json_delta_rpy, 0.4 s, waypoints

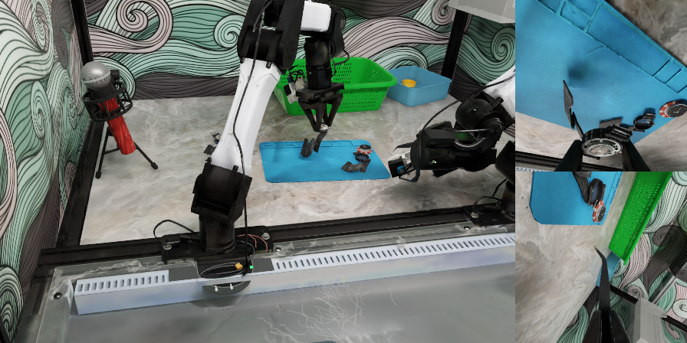R 167 -168 93, 93 -2 -36, 34 32 88, 8. L 304 17 94, -16 -11 -98, 47 -88 3, 36. Camera -662 364 557, 84 -17 -51, -18 -98 2

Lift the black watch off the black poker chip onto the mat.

{"right": {"position": {"x": 39.5, "y": 83.9, "z": -4.4}, "rotation": {"roll": -4.0, "pitch": 5.9, "yaw": 0.3}, "grip": 0.00}, "left": {"position": {"x": 0.2, "y": -16.7, "z": -57.5}, "rotation": {"roll": 1.5, "pitch": 1.9, "yaw": 0.7}, "grip": 0.33}}
